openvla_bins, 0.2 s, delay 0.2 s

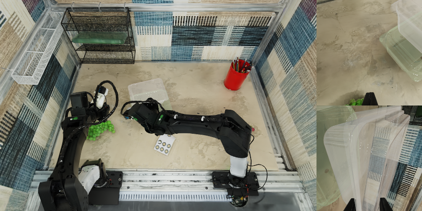R -36 -14 888, -6 -51 86, -14 -84 -52, 28. L -238 8 887, 29 -24 93, 93 30 -21, 0. Camera 925, -1 -54 -84

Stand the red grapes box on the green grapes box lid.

128 128 128 128 128 128 66 128 128 128 128 128 128 0
